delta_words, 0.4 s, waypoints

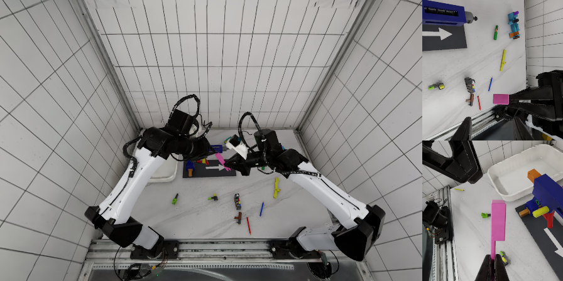R 66 584 373, -84 51 16, 32 25 92, 3. L -8 531 386, 62 73 29, 77 -64 -6, 35. Camera 893, 0 76 65, 100 0 0

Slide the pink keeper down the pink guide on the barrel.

R left 1 up 1 tipaway 0 close 3 L right 5 up 8 near 4 tipaway 1 cw 1 tipright 1 close 1
